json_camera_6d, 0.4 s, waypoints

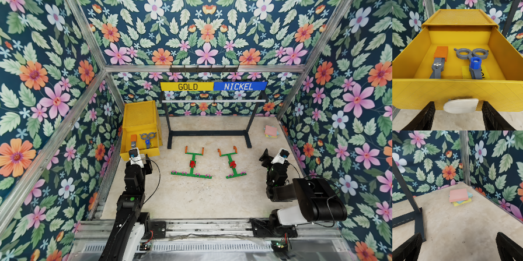R 429 129 878, 37 -63 68, 91 39 -13, 89. L -274 134 788, -21 -55 81, 98 -16 14, 54. Camera 886, 0 -63 -77
{"right": {"position": [0.429, 0.129, 0.878], "rotation": [0.184, -0.670, -0.719, 0.911, 0.391, -0.131], "gripper": 0.089}, "left": {"position": [-0.274, 0.134, 0.788], "rotation": [-0.046, -0.819, -0.572, 0.977, -0.156, 0.144], "gripper": 0.054}}

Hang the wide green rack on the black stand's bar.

{"right": {"position": [0.429, 0.129, 0.878], "rotation": [0.184, -0.670, -0.719, 0.911, 0.391, -0.131], "gripper": 0.089}, "left": {"position": [-0.271, 0.093, 0.725], "rotation": [-0.070, -0.873, -0.483, 0.979, -0.153, 0.135], "gripper": 0.055}}
